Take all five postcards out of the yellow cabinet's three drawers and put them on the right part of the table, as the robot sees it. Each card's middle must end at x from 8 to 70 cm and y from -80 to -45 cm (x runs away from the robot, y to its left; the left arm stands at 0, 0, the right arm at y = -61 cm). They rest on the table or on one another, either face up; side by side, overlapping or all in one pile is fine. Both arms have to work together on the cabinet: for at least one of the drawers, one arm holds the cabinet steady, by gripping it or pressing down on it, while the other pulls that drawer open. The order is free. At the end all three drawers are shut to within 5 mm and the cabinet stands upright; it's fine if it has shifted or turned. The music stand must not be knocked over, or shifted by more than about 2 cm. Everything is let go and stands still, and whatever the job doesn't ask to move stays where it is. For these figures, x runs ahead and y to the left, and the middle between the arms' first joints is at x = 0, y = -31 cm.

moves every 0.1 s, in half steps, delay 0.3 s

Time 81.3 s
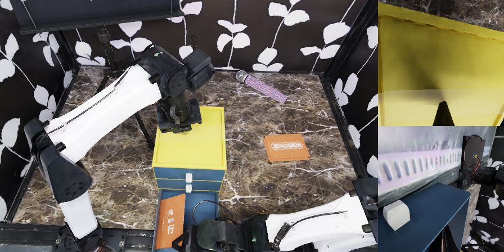C554 R489679281423564507437423507004 L497637344514598512598484511000

R502428492502500456500 L439630447449502556500
R508398492507500472500 L439630447449502556500
R512380493513500481500 L441630447449502556500
R514412501512500489500 L441630447449502556500
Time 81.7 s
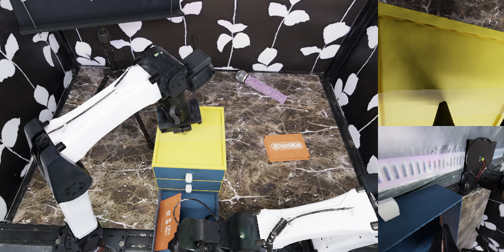C554 R487674279437577506423436507004 L497637344514598512598484511000

R516448507510500496500 L441630447449502556500
R529490515508502492500 L441630447449502556500
R543516516507504484500 L441630447449502556500
R541514516505504486500 L441630447449502556500
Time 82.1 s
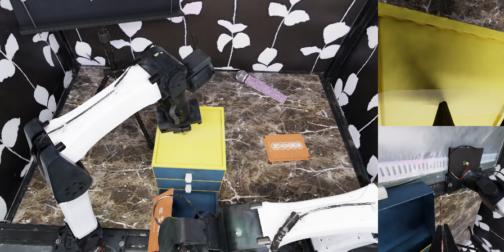C554 R483656276440580506420440504004 L497637344514598512598484511000

R539512514505504486500 L441630447449502556500
R535510512504504490500 L441630447449502556500
R528508509502504492500 L441630447449502556500
R518508507502502494500 L441630447449502556500
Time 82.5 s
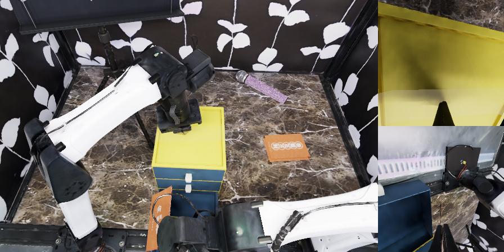C554 R483656276441581507419441503004 L497637344514598512598484511000

R510508504 L441630447449502556500
R502506500 L441630447449502556500
R500504500 L441630447449502556500
L441630447449502556500
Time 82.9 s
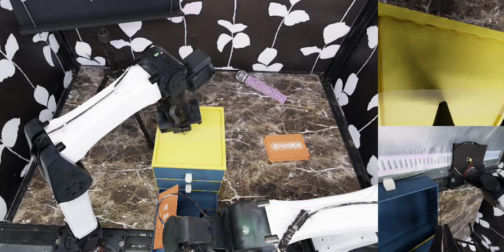C554 R487656277444582509417444503004 L497637344514598512598484511000

L441630447449502556500
L441630447449502556500
L441630447449502556500
L441630447449502556500
L441630447449502556500
L441630447449502556500
L441630447449502556500
L441630447449502556500
L441630447449502556500
L441630447449502556500
R503456470501502528500 L439630447449502556500
R507412442502504552500 L441630447449502556500
R542370446500506552500 L441630447449502556500
R561338469498510546500 L441630447449502556500
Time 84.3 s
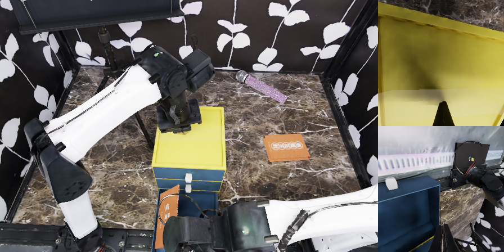C554 R488657277444582510417444503004 L497637344514598512598484511000

R579344520498518532500 L441630447449502556500
R596362548501518518500 L441630447449502556500
R594396588500530510500 L441630447449502556500
R586424618502540504500 L441630447449502556500
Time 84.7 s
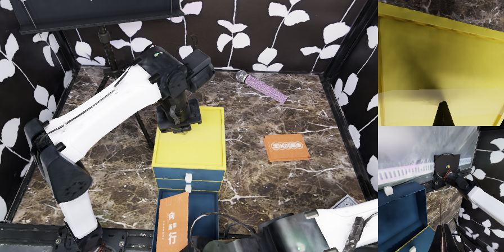C554 R493643268428569508431428500004 L497637344514598512598484511000

R567456651502550500500 L441630447449502556500
R553474658502548500500 L439630447449502556500
R547478654500542502500 L441630447449502556500
R543474642500534506500 L441630447449502556500
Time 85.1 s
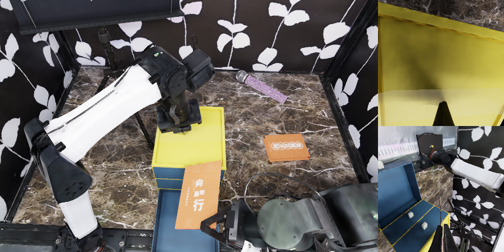C554 R507622283422559521442420512004 L497637344514598512598484511000

R554476628500534508500 L441630447449502556500
R562476621502536510500 L441630447449502556500
R575482611504540510500 L441630447449502556500
R589492606504544510500 L441630447449502556500
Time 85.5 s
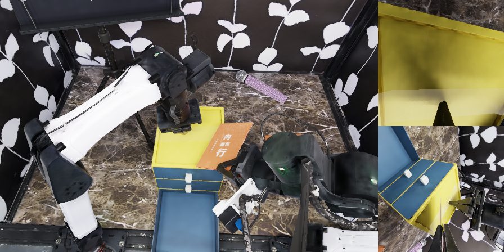C554 R517621312435561546447421531004 L497637344514598512598484511000

R599502601504546508500 L441630447449502556500
R605508601504548506500 L441630447449502556500
R603514599506550504500 L441630447449502556500
R601520601506552504500 L441630447449502556500
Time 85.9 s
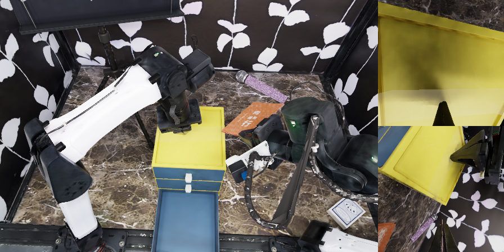C554 R530621330448560561458420543004 L497637344514598512598484511000

R598546591506550504500 L441630447449502556500
R600566583508550504500 L441630447449502556500
R589596560510542504500 L441630447449502556500
R578604542514534503500 L441630447449502556500
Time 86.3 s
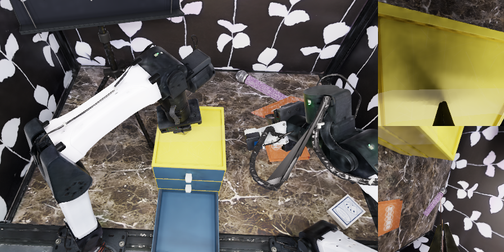C554 R553627349473560575476420555004 L497637344514598512598484511000

R565608529520528503500 L441630447449502556500
R559600523524526503500 L441630447449502556500
R551590526528524503500 L441630447449502556500
R549584528530524503500 L441630447449502556500
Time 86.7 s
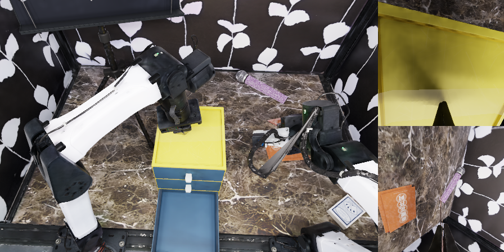C554 R568650355492564576488423563004 L497637344514598512598484511000

R534570532532518504500 L441630447449502556500
R520556533534512504500 L441630447449502556500
R506520538534506504500 L441630447449502556500
R504508532528504505500 L439630447449502556500
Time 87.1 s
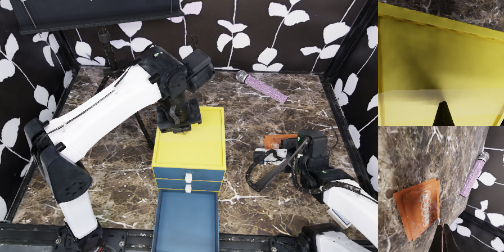C554 R577675353502564577494423564004 L497637344514598512598484511000

R503502518516504503514 L439630447449502556500
R503498512510502504508 L441630447449502556500
R502504506494500504521 L441630447449502556500
R502510506484496507514 L441630447449502556500
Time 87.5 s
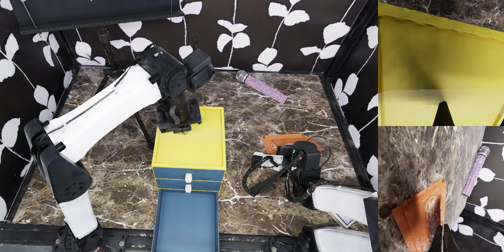C554 R578683357503554584496416554006 L497637344514598512598484511000

R501512488470496505514 L441630447449502556500
R497510470462494504506 L441630447449502556500
R492478450460494502500 L441630447449502556500
R495456438460496502500 L441630447449502556500
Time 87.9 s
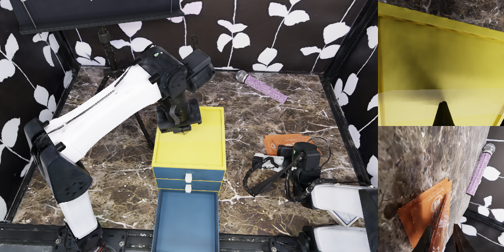C554 R579685357504558582497418558029 L497637344514598512598484511000

R496468448468496502500 L441630447449502556500
R496496460474498501500 L441630447449502556500
R496528466474498501500 L441630447449502556500
R497524476482498501500 L441630447449502556500
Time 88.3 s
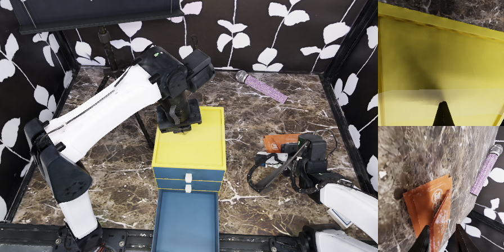C554 R579678353503566575497425566033 L497637344514598512598484511000

R496506490490498502500 L441630447449502556500
R496500496 L441630447449502556500
R496496500 L441630447449502556500
R496492506 L441630447449502556500
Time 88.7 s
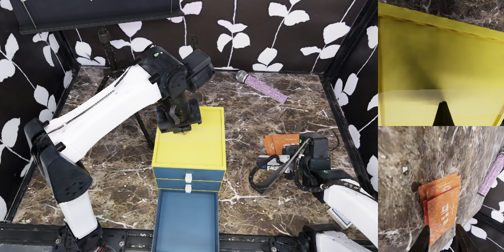C554 R579679349503573568497432573033 L497637344514598512598484511000

R498490508 L441630447449502556500
R498494506 L441630447449502556500
L441630447449502556500
L441630447449502556500
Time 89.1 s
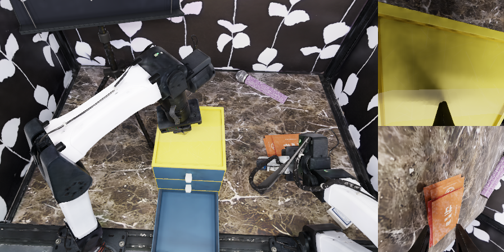C554 R579680348501575566497434575033 L497637344514598512598484511000

L441630447449502556500
R480448503498486494495 L441630447449502556500
R460396506495470488495 L441630447449502556500
R442350509495458484492 L441630447449502556500
R436344497491450480494 L441630447449502556500
